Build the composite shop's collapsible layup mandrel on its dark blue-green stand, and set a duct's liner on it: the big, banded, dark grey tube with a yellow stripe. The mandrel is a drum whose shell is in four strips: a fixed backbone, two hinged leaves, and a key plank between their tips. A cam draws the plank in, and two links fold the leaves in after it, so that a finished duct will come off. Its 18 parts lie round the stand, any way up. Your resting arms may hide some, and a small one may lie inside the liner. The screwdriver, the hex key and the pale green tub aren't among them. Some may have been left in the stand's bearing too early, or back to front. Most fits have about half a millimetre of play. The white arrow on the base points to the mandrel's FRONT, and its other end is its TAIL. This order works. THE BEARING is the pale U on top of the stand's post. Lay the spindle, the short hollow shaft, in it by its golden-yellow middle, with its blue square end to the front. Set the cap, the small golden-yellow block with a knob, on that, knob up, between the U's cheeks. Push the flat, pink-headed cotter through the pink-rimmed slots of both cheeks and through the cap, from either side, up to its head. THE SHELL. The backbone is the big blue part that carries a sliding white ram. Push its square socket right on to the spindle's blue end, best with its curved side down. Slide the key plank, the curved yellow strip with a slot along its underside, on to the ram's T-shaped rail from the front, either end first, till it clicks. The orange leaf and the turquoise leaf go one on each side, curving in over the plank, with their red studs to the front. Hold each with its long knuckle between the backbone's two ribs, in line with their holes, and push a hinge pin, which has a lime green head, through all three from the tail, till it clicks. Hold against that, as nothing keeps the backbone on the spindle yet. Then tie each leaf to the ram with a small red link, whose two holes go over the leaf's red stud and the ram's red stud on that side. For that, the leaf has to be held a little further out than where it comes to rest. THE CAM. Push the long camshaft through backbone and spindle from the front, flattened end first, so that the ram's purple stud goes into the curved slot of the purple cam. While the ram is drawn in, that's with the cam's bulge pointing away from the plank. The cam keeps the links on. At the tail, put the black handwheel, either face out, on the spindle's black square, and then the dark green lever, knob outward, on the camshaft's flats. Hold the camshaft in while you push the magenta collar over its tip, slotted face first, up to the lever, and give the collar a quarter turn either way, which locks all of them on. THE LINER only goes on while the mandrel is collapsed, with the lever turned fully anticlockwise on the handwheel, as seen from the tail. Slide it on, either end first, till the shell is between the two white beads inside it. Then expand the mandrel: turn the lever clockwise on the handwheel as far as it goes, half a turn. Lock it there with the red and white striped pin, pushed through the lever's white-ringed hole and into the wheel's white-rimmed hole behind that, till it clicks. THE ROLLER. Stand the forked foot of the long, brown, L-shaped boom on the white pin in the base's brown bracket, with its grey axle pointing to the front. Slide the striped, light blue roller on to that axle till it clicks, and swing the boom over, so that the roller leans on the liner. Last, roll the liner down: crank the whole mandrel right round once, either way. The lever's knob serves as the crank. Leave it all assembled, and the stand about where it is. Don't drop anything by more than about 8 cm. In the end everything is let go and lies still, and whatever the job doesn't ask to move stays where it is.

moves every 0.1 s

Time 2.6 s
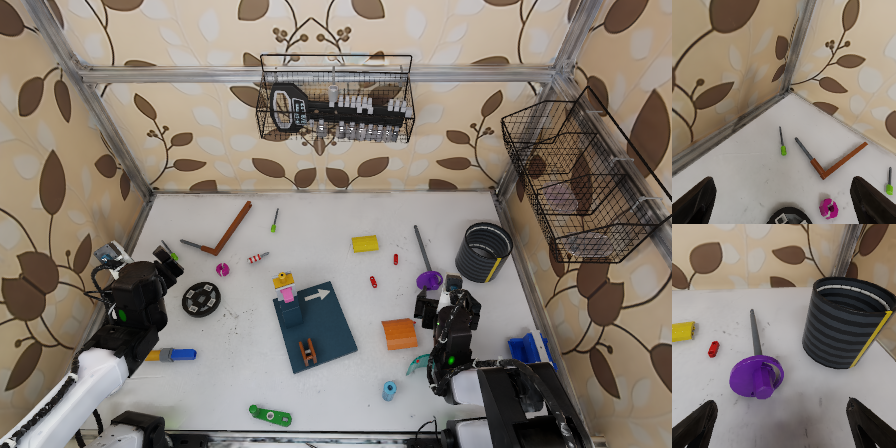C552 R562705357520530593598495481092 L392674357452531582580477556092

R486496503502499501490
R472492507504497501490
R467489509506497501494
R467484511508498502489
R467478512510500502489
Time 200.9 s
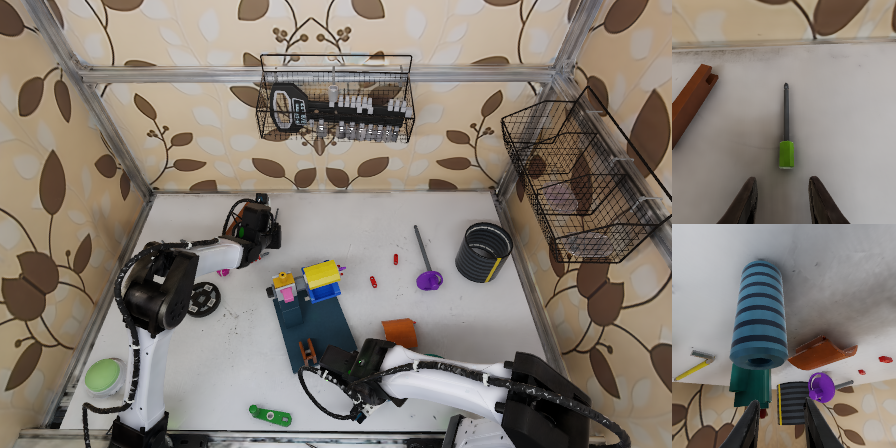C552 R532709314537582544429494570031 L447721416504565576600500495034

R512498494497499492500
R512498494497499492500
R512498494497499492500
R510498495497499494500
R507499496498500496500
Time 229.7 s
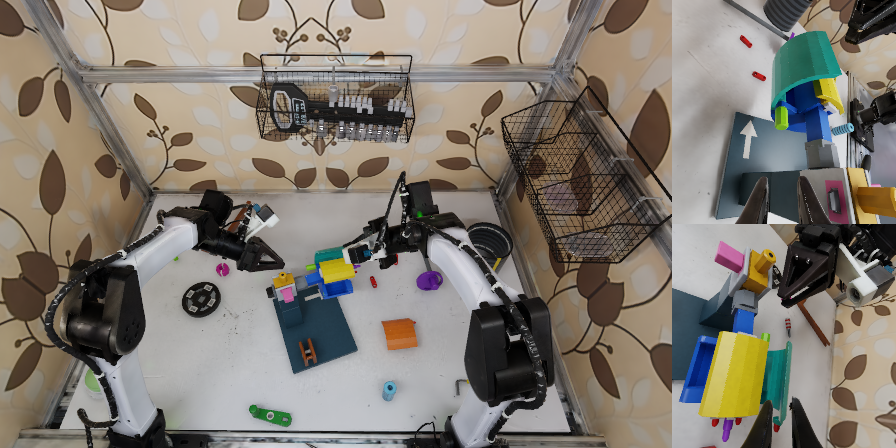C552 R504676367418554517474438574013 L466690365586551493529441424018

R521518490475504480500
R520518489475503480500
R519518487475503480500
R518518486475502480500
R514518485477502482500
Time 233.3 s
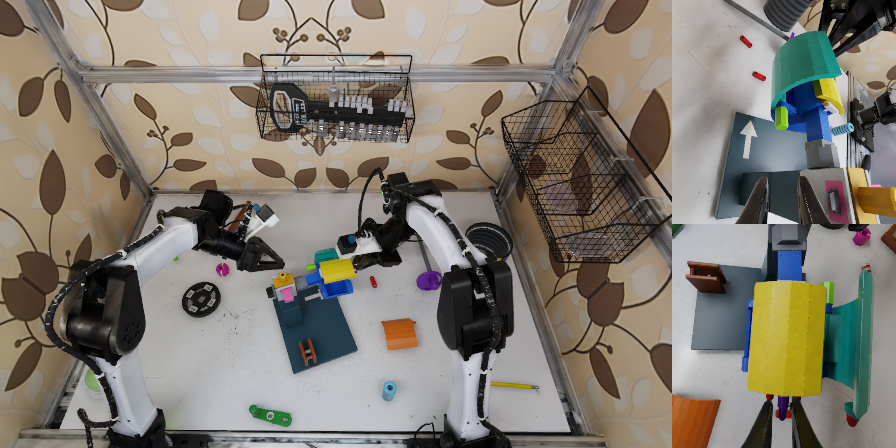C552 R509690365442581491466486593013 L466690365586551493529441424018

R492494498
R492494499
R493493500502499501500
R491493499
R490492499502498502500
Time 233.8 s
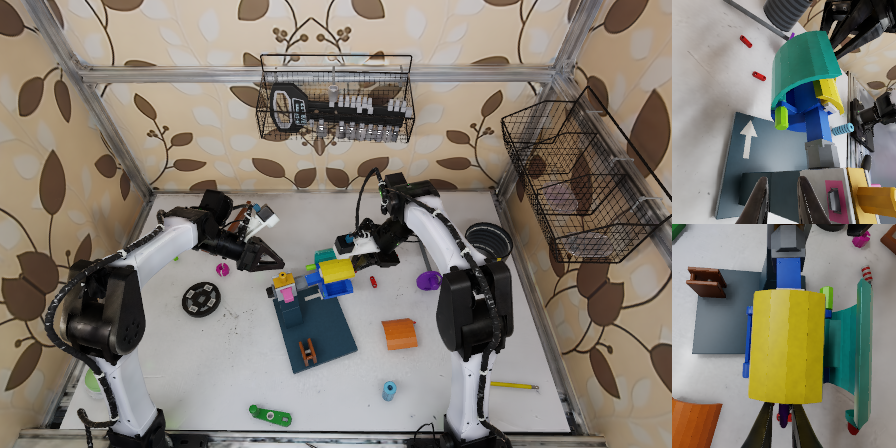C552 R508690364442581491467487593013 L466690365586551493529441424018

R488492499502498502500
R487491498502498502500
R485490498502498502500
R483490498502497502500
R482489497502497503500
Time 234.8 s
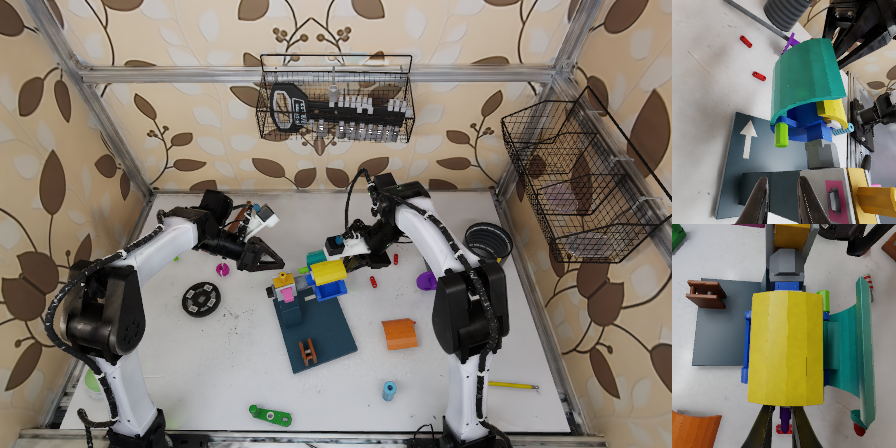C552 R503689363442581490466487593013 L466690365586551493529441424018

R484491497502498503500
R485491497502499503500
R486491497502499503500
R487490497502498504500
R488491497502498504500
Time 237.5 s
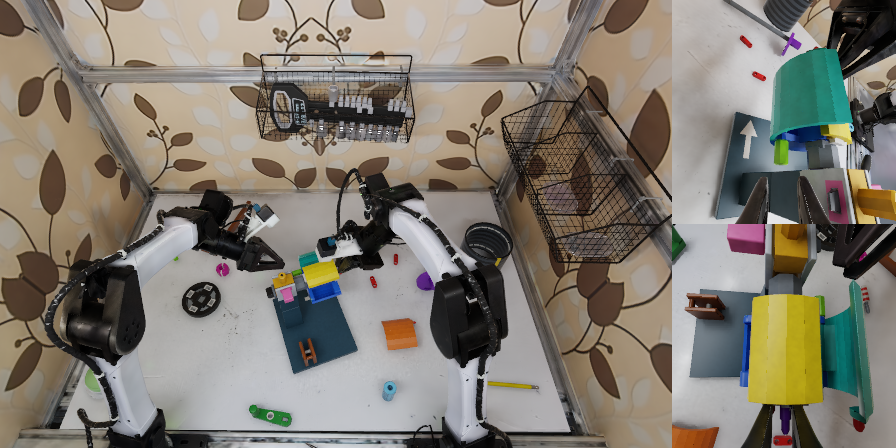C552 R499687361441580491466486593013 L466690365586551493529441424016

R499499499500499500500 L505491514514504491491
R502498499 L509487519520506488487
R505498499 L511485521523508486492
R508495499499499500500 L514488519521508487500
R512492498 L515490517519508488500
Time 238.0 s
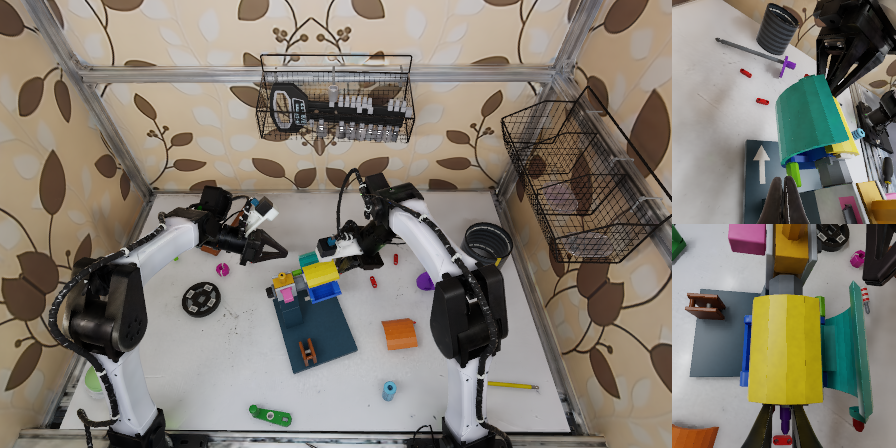C552 R499687361441580491465485593013 L469687371591541497518455412000

R517485499 L517492514515507490500
R522481500 L519493511513506492500
R526479503 L517495507509504494500
R528483505498501498500 L517497503506503496500
R528490506498502496500 L514499501503502497500
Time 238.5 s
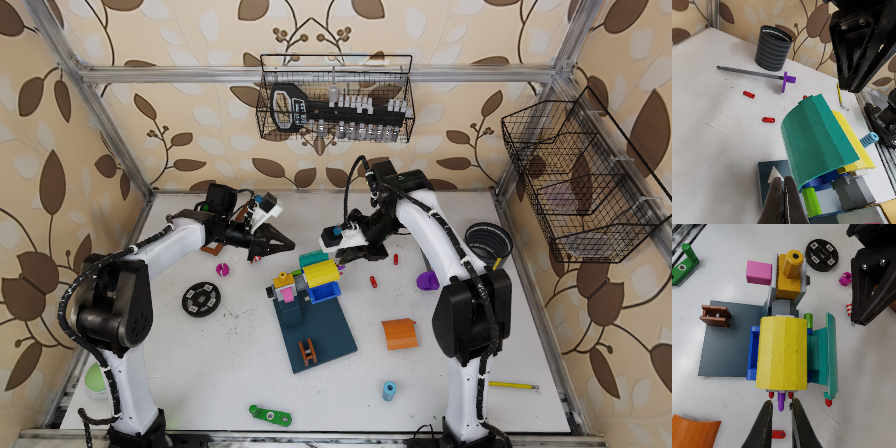C552 R499676361437577490463481591013 L473685375594535499511467406000

R528499507498503494500 L511502500
R529507509497503493500 L509504499
R528511510497504492500 L508506497
R526514511497504492500 L509508496496501500500
R524518511497504492500 L511510494496501500500
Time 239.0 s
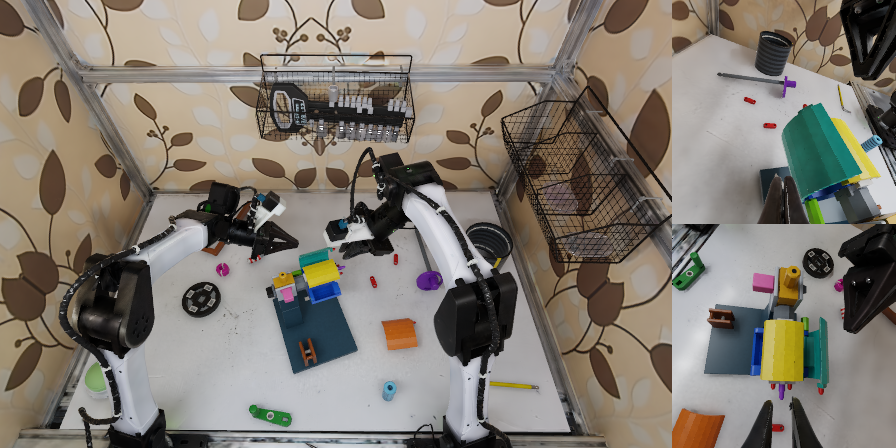C552 R501671360436576490463481591013 L475684375594534499510468406000

R523520511497503492500 L512511494496501500500
R523520512497503492500 L512511494496501500500
R523519512497504492500 L509509496497501501500
R523519513498504492500 L506508498
R520518511498503493500 L504508498
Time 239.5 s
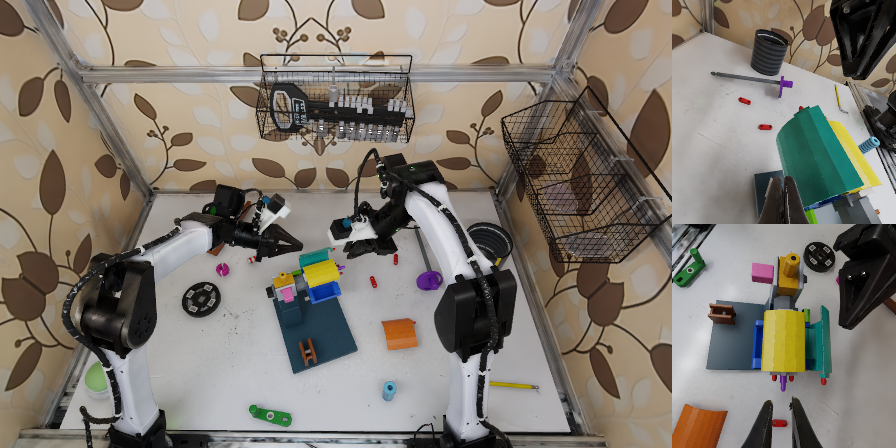C552 R504673362437577490465483592013 L477685374594534497509467406000

R514513506499502493500 L503507498
R507507502500500495500 L503507498
R503502500501500497500 L503507498
R501500500 L503506498
L503505499
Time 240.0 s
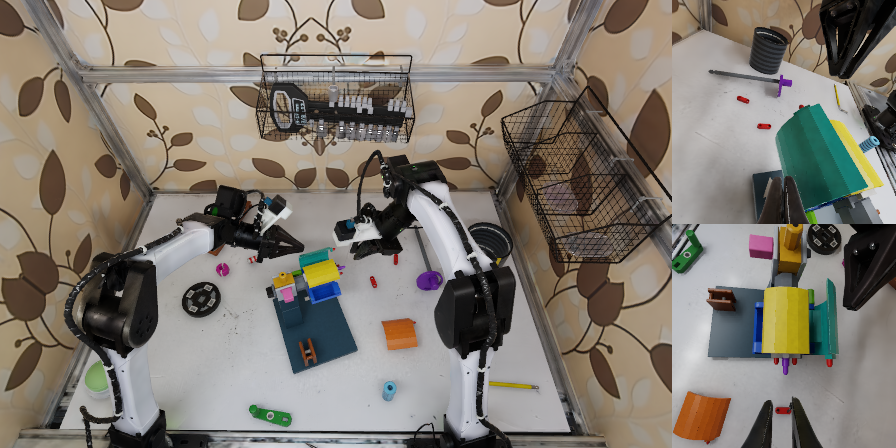C552 R507676363441580490465486593012 L478686374594534496509466406000

L501504500
L500502501
L499502501
hold
hold
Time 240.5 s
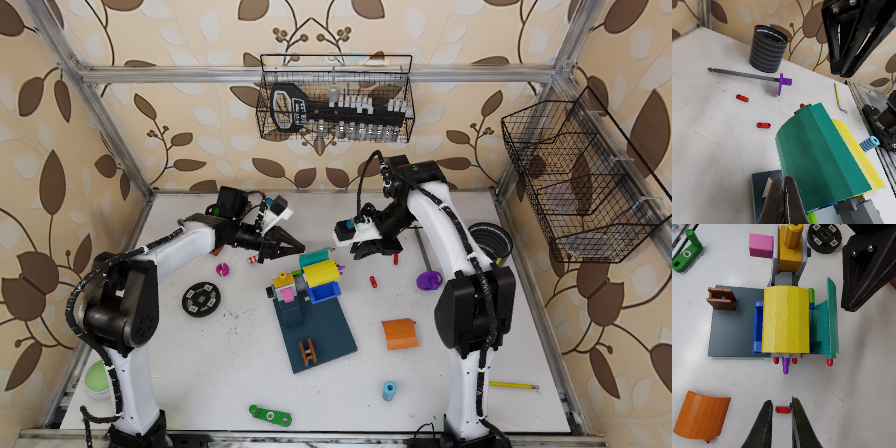C552 R508676363441580490465486593012 L478687374594535496509465407000

L500500498
L501499496
L502497494
L504494493
L504490493
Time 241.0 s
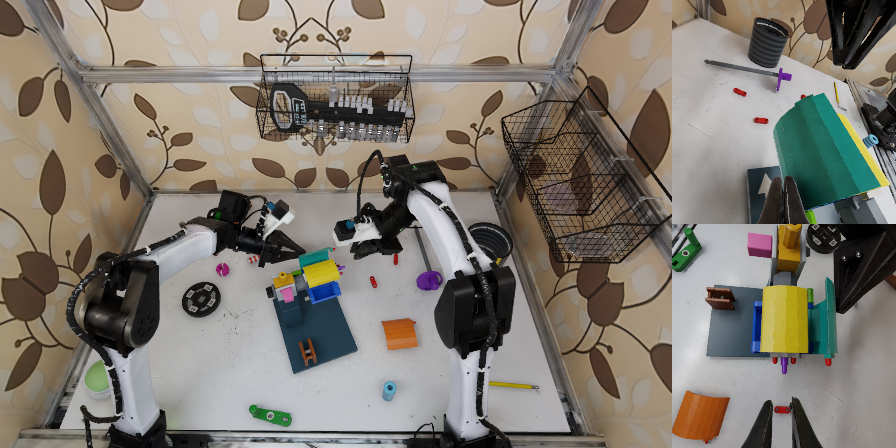C552 R507676363441580490465485592012 L479690372593536495510462408000

L504486493503500498500
L503482493504499498500
L503479492505499498500
L504476492506500498500
L504476492506500498500
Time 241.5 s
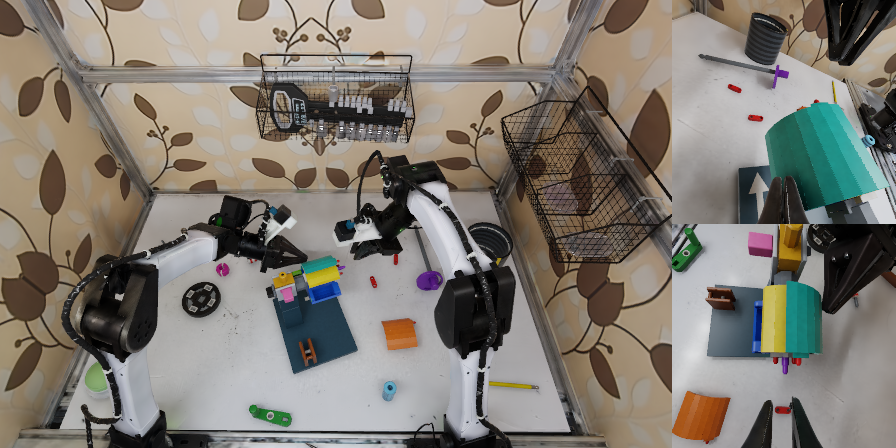C552 R507677363441580490465486593012 L480690369593536495511461409000

L504478492506501498500
L503481491505500498500
L503482492505501498500
L502483493504501498500
L503483494503502498500
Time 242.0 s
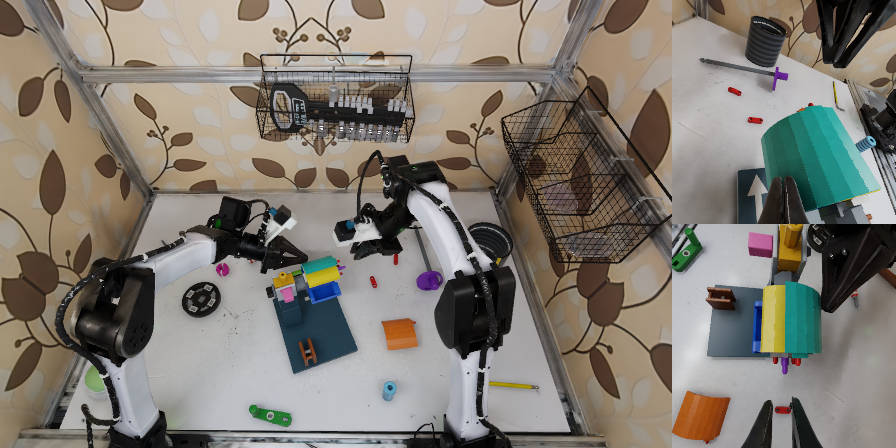C552 R507676363441580490465486592012 L480689368593536497511463408000

L502483494503502498500
L500484495503502498500
L498485497502503498500
L491484499502503498500
L485482501502503498500
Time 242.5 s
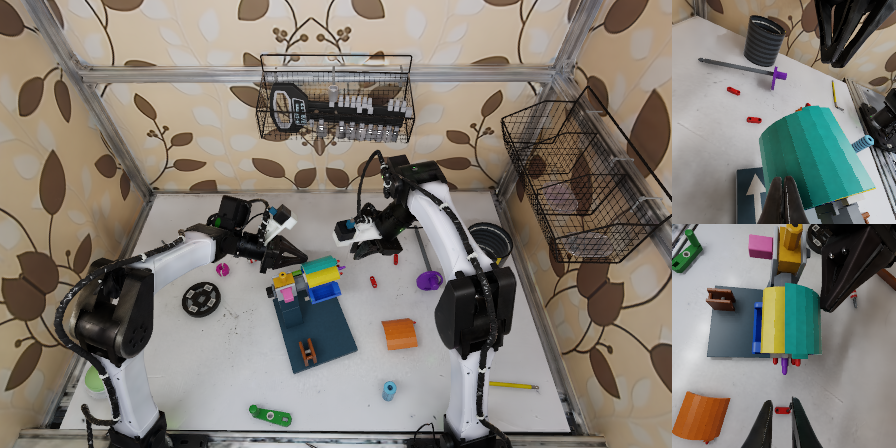C552 R507676363441580490465485592012 L479689368593537496511463408000

L487483501502502498500
L485483502502502497500
L487483502503502497500
L487481503504502497500
L488481503504501497500
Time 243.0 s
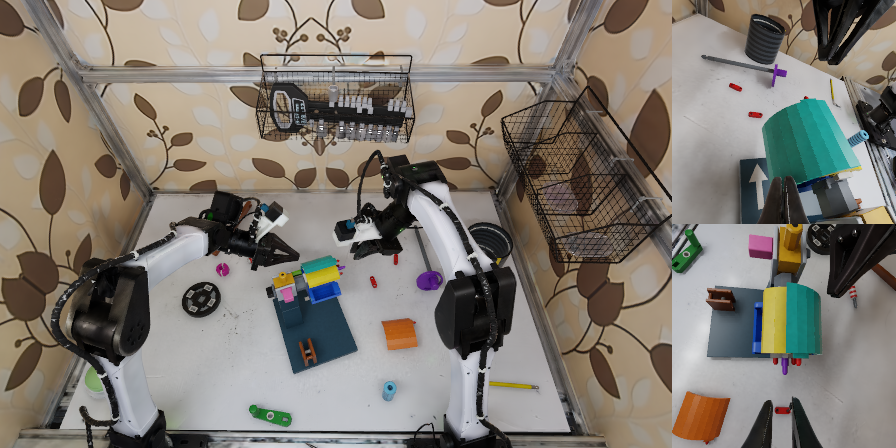C552 R507676363441580490465485592012 L475687369593537496511462408000

L489482502504501496500
L490483502504501496500
L490481502505502496500
L491480502505502496500
L493480502505502496500
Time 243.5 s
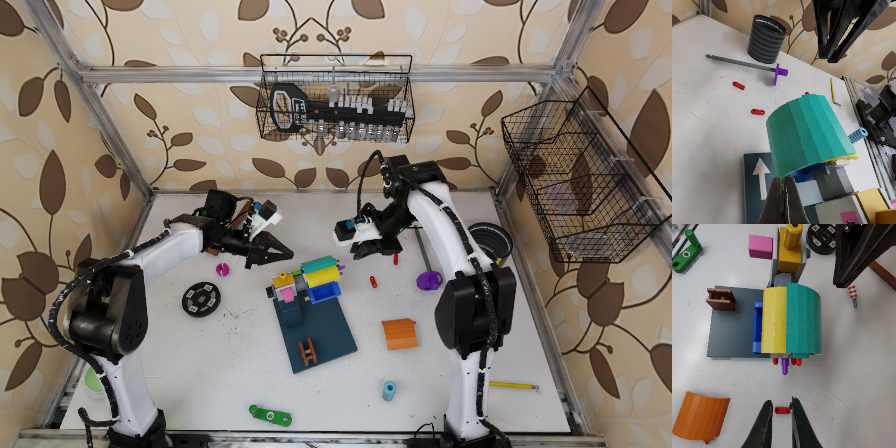C552 R507676363441580490465485592012 L472686369593537496511462408000

L496482502504502496500
L497484501504501496500
L498484502504501496500
L498485502504501496500
L498485502504501496500
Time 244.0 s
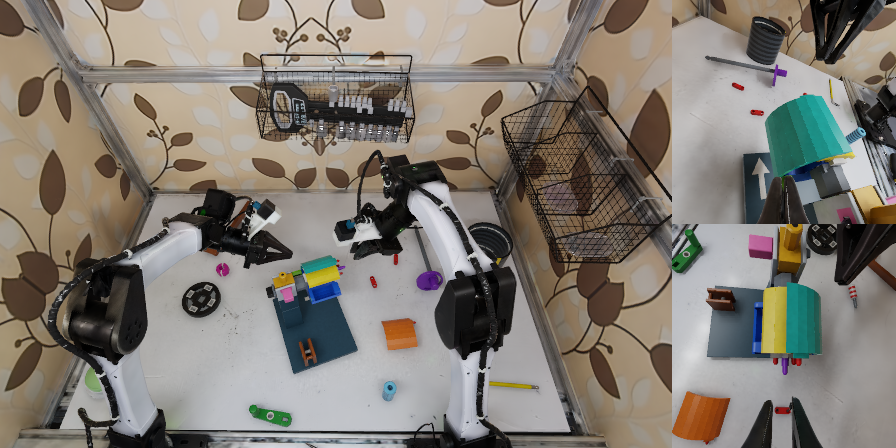C552 R507676363441580490465485592012 L471685369593536496511462408000

L498486502504501497500
L498487502504501498500
L499490500503501499500
L500494499
L500498498
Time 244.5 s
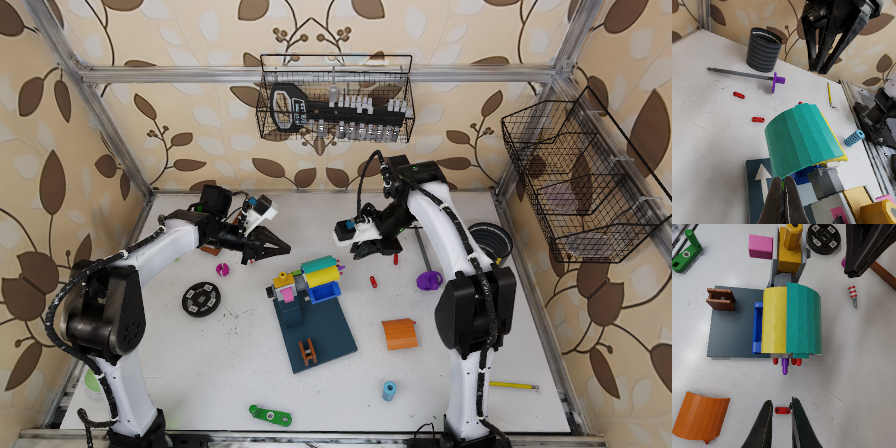C552 R507676363441580490465485592012 L471682370594534496509465407000

hold
hold
hold
hold
hold
R504505499496506496509 L489505506497493504514
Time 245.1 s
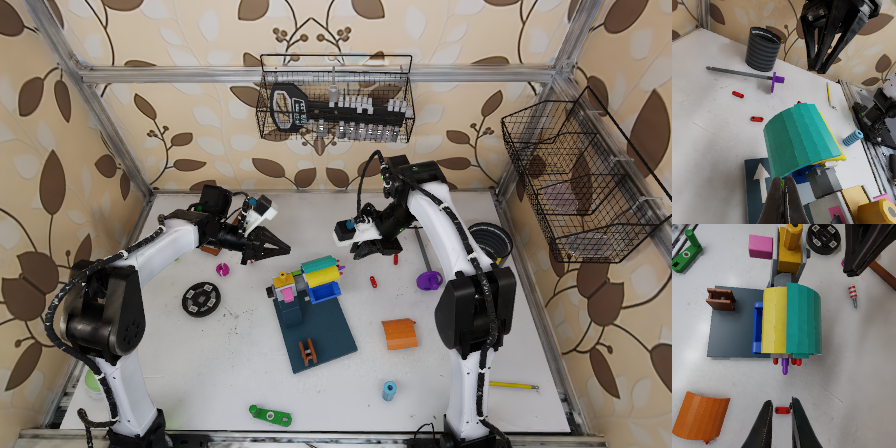C552 R507676363441580490465486593014 L471682369594534496509465407001

R508510498493513492509 L478510511494487508507
R511514498490518488514 L467515516490480511506
R514515499489522486510 L462521518488476514500
R515515500490523485514 L462527518486475514505
R515517499489524484509 L463529518486475515505
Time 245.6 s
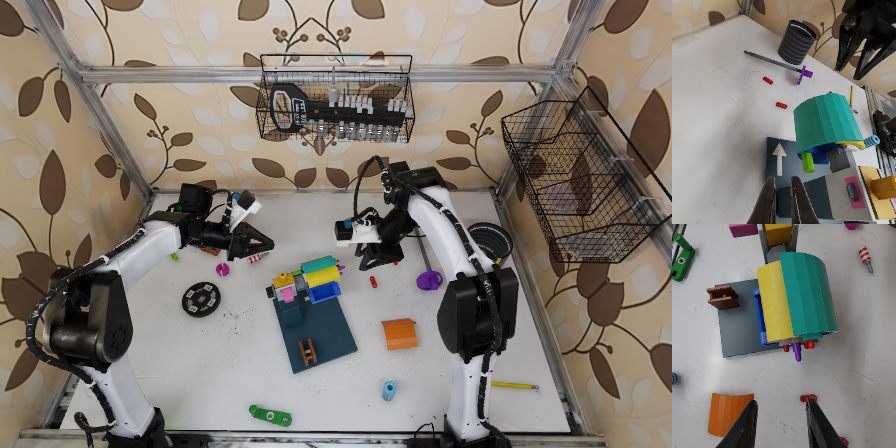C552 R511681361448585490484502599036 L459683375589544512532459415010

R515517499489524483514 L463530517486474515507
R514517499490525483510 L461529517486473515505
R515518498490525483514 L461528516487472514506
R516518497490525483509 L460527516488472513500
R515516498491525484513 L460527516489472513506
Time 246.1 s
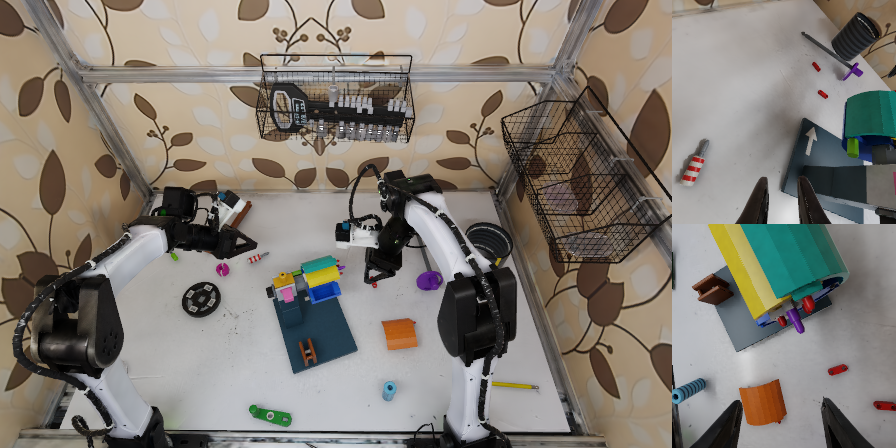C552 R516688359461591488514518597058 L446690380575560529561455434019

R515516498492524484509 L459526516489472513505
R515516497492524484514 L459526515490472513507
R515516497493524484510 L458526514490472512505
R515517496493524484514 L458526513490472512506
R515517496493524484509 L457525513491471512500
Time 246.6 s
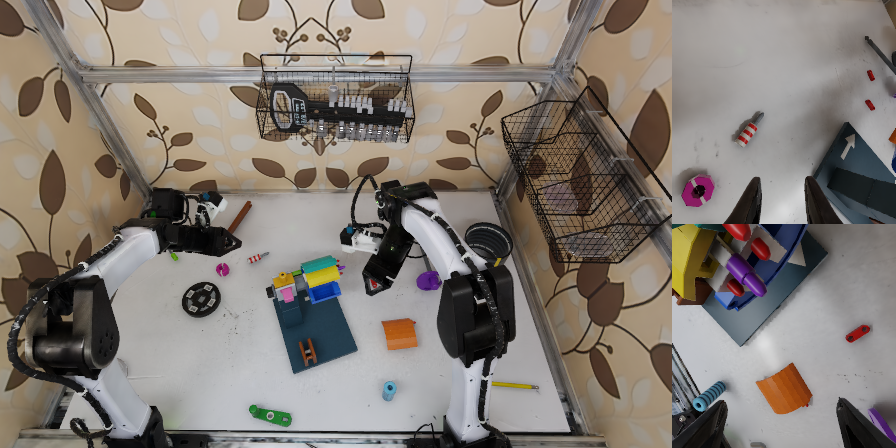C552 R520694356473595485543526586079 L433696385556572541582459460029

R515516496494523484513 L457525512491471512507
R515516496494523484509 L456526511491471512505
R515518495494523484506 L455527510491470512505
R515518495493523484500 L454528509492470512500
R515519494493524484500 L454529509492470512500
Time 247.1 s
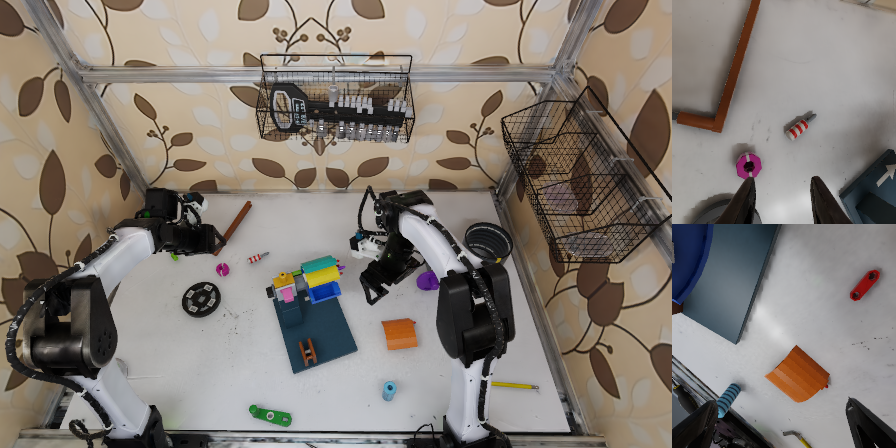C552 R524700352483597481569526568091 L420700388534581548594467490036

R515520494493523483500 L454531508492470512500
R515523493492523483500 L454533507491469512500
R515524493492523483500 L453535507491469511500
R516526493491523482500 L453534507492469512500
R516528492491523482500 L452531508493469512500
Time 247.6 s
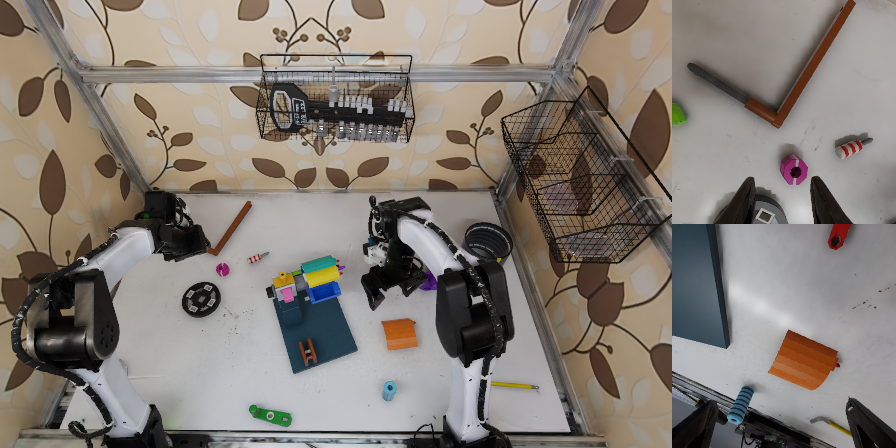C552 R528705349492596475588519544091 L407707390510588547595478521036

R516529492490522482500 L452527508495469513500
R517528491490521482500 L452526507495469513500
R514522494493516486500 L462522504496476510500
R514521494493514487500 L465522503496478510500
R513519494494512488500 L468521501496480509500
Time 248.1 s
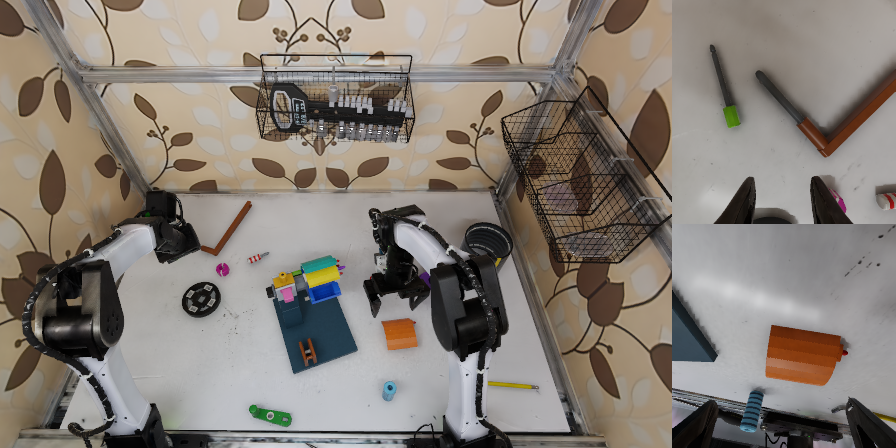C552 R530711346497594467597511522091 L395711392490589544588488545036

R513520495493511488500 L469522501496480509500
R513518495494508490500 L474521499496484508500
R511514497495505491500 L476521498496486507500
R510511498497502493500 L478520498496487507500
R509509500497501494500 L478519499496487507500
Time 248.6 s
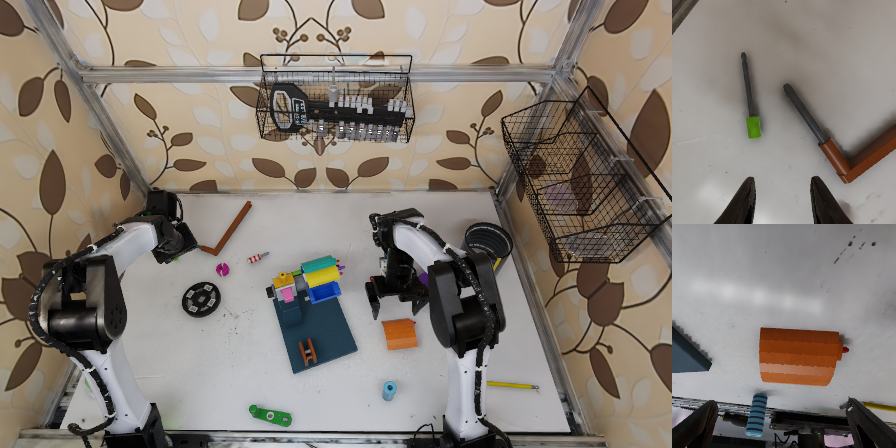C552 R531713344499593464599507514091 L390714393481589541582492556036

R509509499497500494500 L478520498496488507500
R509509499497500494500 L479520497496488506500
R508508500498500495500 L479520496495488506500
R506504500499500497500 L480519497496489506500
R503501500 L483518497496491506500
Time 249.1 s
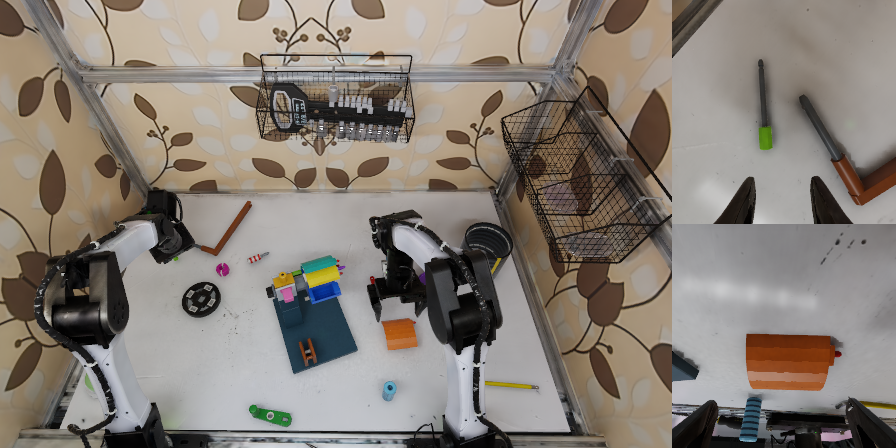C552 R533715344503593462599502514091 L387716394476589538578494562036

L486517495496492506500
L488516496496493505500
L489516496496494505500
L489516496496494505500
L490516495496495505500
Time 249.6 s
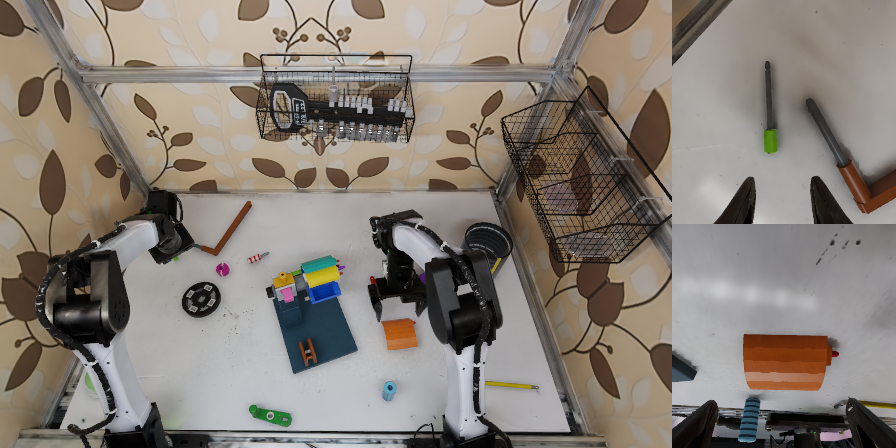C552 R534716344503593462599502514091 L385717393474589537577496564036

L491514496497495504500
L494508497498497503500
L496502499
L498500500
hold
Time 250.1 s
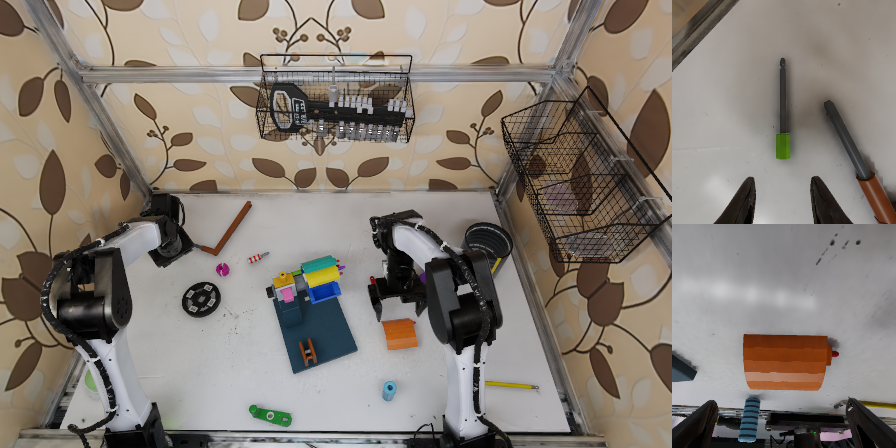C552 R534716344503593462599502514091 L383720392469589533574501567036

hold
hold
hold
R501507499 L498506504501500500486
R501515499502500500500 L495512508502500500486
R501519497 L493516509502500500492
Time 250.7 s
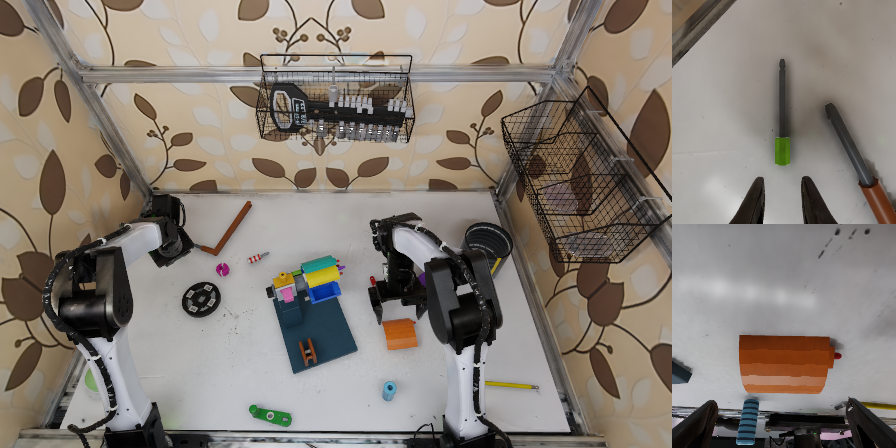C552 R534718343504592461599502514091 L383722393469589534574500567024

R500520498502500500500 L492516509
R499515501503500500500 L494513508
R498513502504500500500 L496511508
R499512501503500500500 L497508507501502499500
R499510499502500500500 L498507506
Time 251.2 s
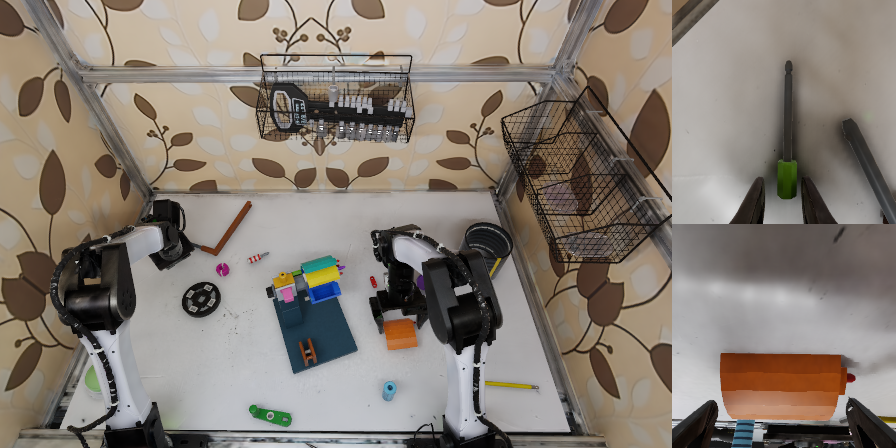C552 R535724340504592460599501513091 L380728395468589533573501569024

R499506502 L499504505
R498504503 L501501505
R498502504 L501500505
R498502503 L502500504
R498502502501500500460 L502500504500502499477
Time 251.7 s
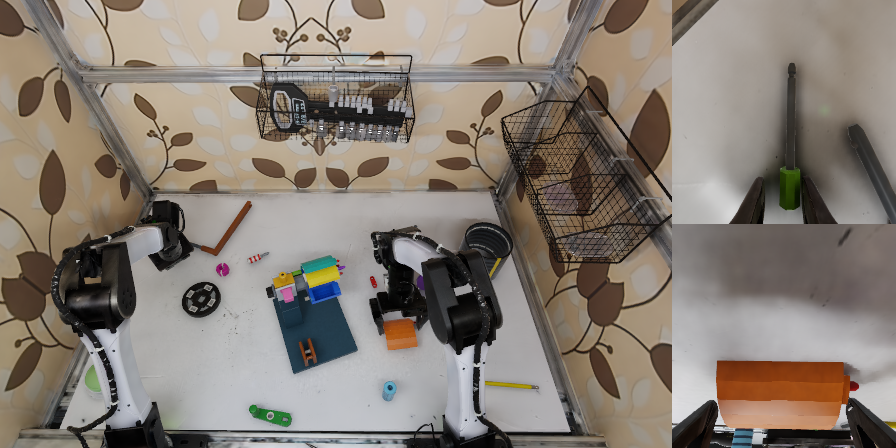C552 R535725340504592461599501513082 L379729395468589533572500569018

R498501502501500500460 L502500504500502499477
R499501502501500500460 L502500503500502499489
R499501502501500500460 L502501501500502499490
R499501502501500500460 L502500500500502499490
R499501502501500500460
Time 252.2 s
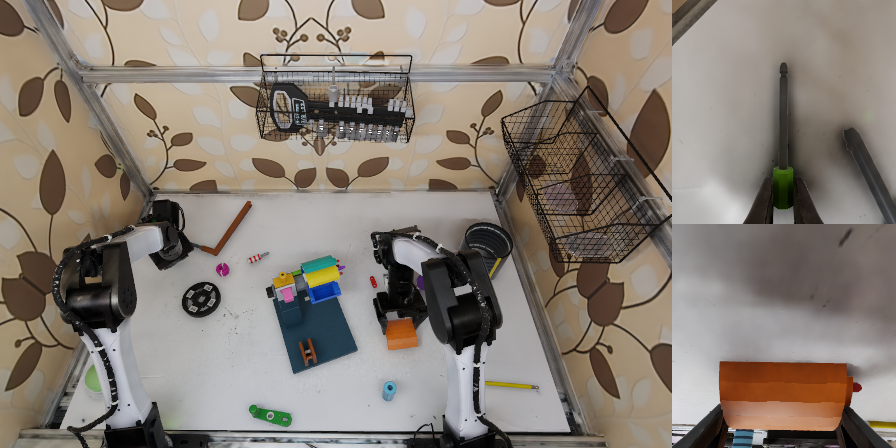C552 R535725340504592461599501513071 L379729396468589534573500568012

R500492500 L502493499499501499490
R500484498499500500490 L502486497
R499473500500500500490 L502474498
R499462502501499500490 L500462500
R500465502 L499463501
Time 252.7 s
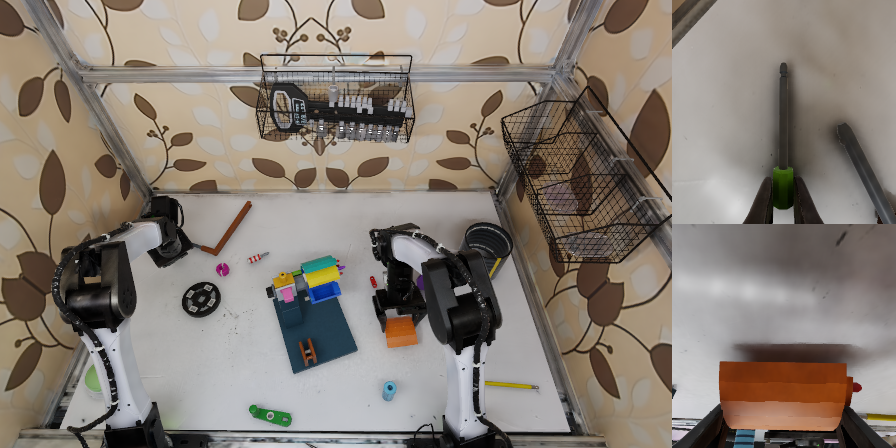C552 R534721341504592461599501513071 L380726396470590532574501567012

R501471500 L499469500
R503479496 L500478497
R503484497 L500482497
R502485498 L499482499503500501490
R502485499 L499482500504500501490
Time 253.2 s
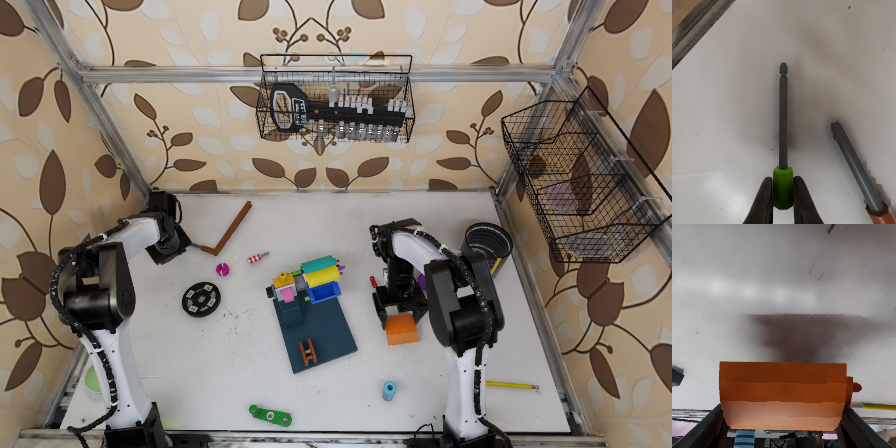C552 R534718340504592461599501513071 L380722396470590531574501567012

R501486500 L499483501504500501490
R501490501 L499489499
R501495500 L499498498
L500506497
L500507497
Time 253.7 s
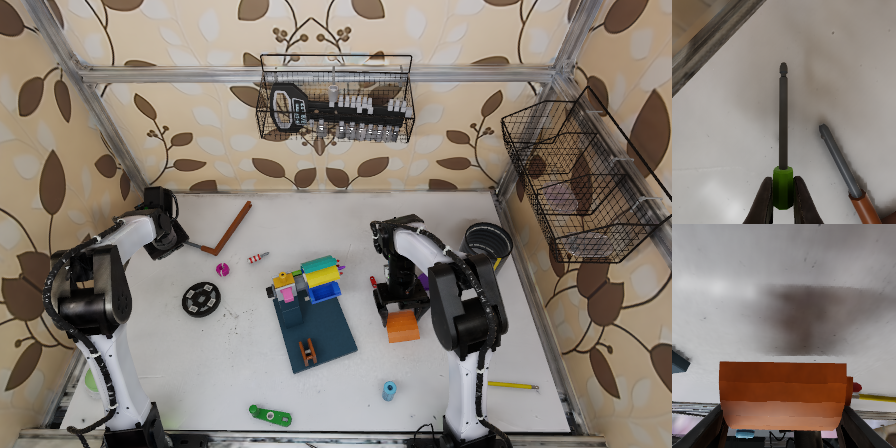C552 R534715341504592462599501513071 L380718397470589535574499567012

R500502500 L499506498
R500502501 L499504499
R500502500 L499503500
R500502500 L499502501
R500502500 L499502501
R500502500 L499502501
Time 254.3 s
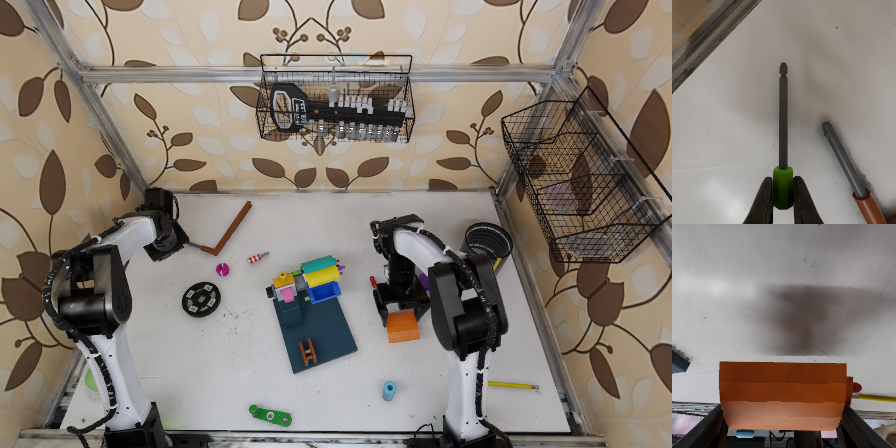C552 R534715340504592462599501513071 L380718396470589535574499567012

L499502501
L499502500
L499502500
L499502500
L500502500
L500502500
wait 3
L509498488497502502490
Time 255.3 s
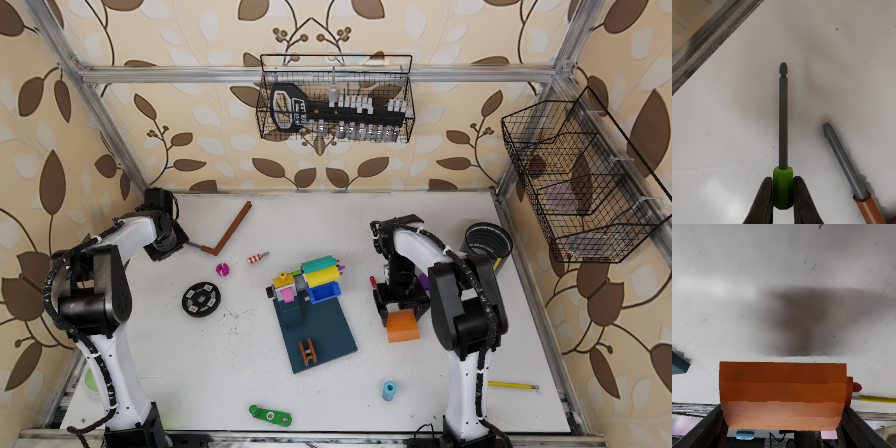C552 R534715341504592462599501513071 L380718396470589534574499567012

L518494477495505503490
L525490466493507505490
L523482474496507504490
L524470478500508505490
L524467477501509505490
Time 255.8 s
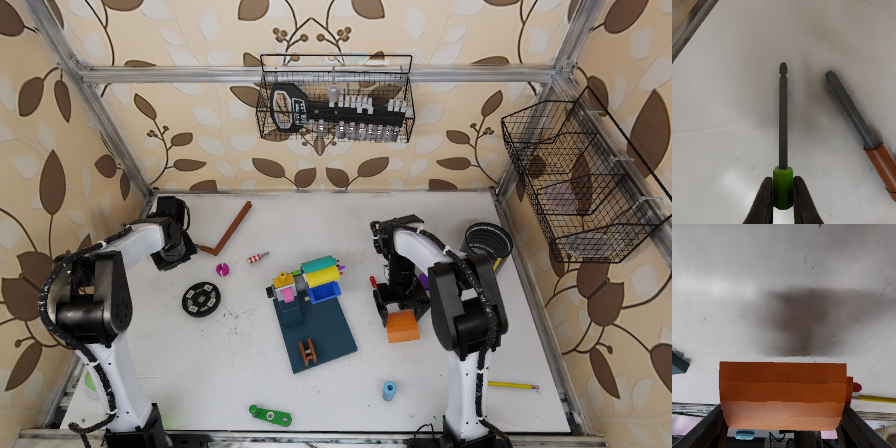C552 R534715341504592462599501513071 L387719387468590530579508561012

L527469469500511506490
L531467469500513507490
L531466471502514508490
L528467473502514508490
L527467473504515509490
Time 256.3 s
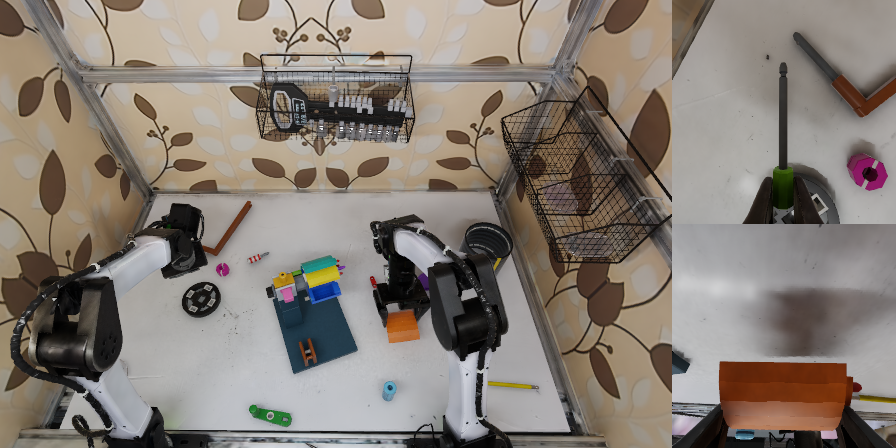C552 R534715341504592462599501513071 L399709376466587536587514547012

L527466474505516510490
L523470477505515509490
L525468481507516509490
L525468481508517509490
L521473484507514508490
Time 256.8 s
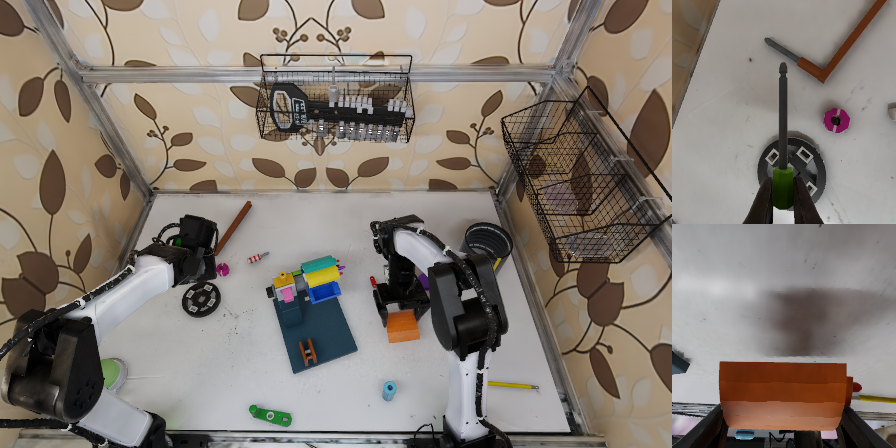C552 R534715341504592462599501513071 L410700368467581548594522527012

L523470485510515508490
L524469486511516509490
L519476488509513507490
L521472488511514507490
L523471487512516507490
